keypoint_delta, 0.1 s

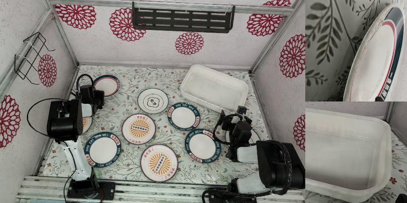R 415 804 464, 22 26 94, 97 -2 -23, 94. L -277 876 629, 11 58 81, 8 -82 57, 32. Camera 900, 1 83 56, 100 -2 0

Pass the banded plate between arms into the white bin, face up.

L504505506496512494496503497
